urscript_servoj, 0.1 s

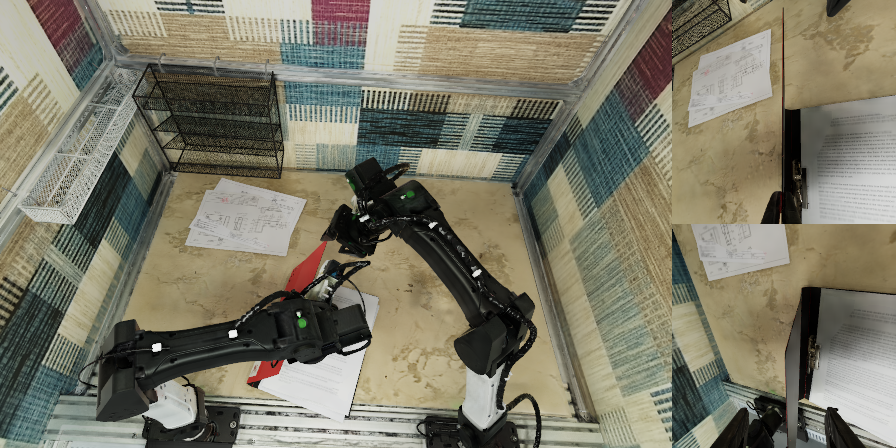R joints 39 111 120 -72 -19 57, 328 16 263, 13 53 -84, -22 -81 -55, 46. L joints -71 86 77 -69 -49 -41, 217 66 226, 75 12 -65, -22 -88 -42, 2. Camera -110 11 967, 57 0 -82, 4 -100 3
servoj([0.6728, 1.9336, 2.0999, -1.2552, -0.3381, 1.0007]) # right
rq_move(131) # right
servoj([-1.2431, 1.5095, 1.3454, -1.1991, -0.8547, -0.7238]) # left
rq_move(249) # left

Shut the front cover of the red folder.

servoj([0.6940, 1.9981, 2.1560, -1.2896, -0.3076, 1.0016]) # right
rq_move(133) # right
rq_move(255) # left
